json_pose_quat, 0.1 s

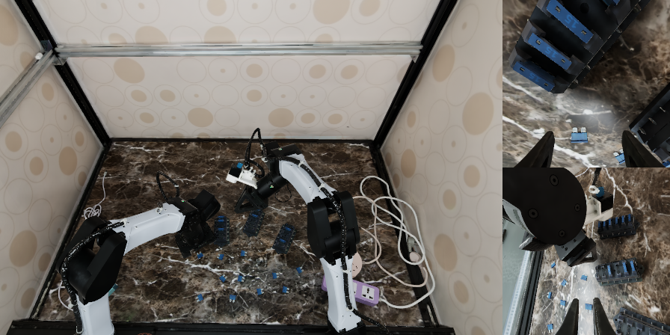R 353 -41 158, -29 77 -57, 87 -4 -49, 15. L 287 91 28, 4 -2 -100, 50 -87 4, 64. Camera -100 -74 929, 62 -1 -79, -2 -100 -1
{"right": {"position": [0.353, -0.041, 0.158], "rotation": [0.443, -0.711, -0.530, -0.130], "gripper": 0.015}, "left": {"position": [0.287, 0.091, 0.028], "rotation": [0.016, 0.966, 0.258, 0.017], "gripper": 0.064}}

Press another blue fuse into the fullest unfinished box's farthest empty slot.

{"right": {"rotation": [0.444, -0.711, -0.530, -0.130], "gripper": 0.016}, "left": {"position": [0.284, 0.093, 0.028], "rotation": [0.012, 0.966, 0.260, 0.009], "gripper": 0.065}}
